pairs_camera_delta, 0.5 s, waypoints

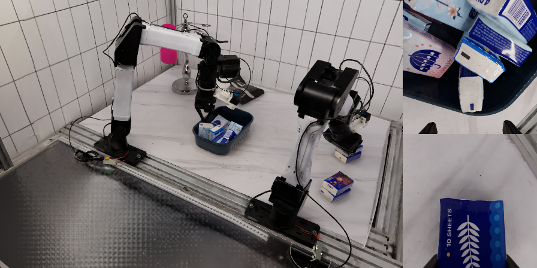R 501 48 1070, 48 51 72, 49 52 -70, 50. L 15 -71 1099, -4 80 59, -16 58 -80, 59. Camera 718, 1 -80 -59

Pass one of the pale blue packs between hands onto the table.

R: position x=-13 y=-40 z=-41 rotation rx=-0.3 ry=+0.2 rz=-0.3 grip=+18 | L: position x=-2 y=+30 z=+17 rotation rx=+0.0 ry=-0.7 rz=-0.7 grip=-9
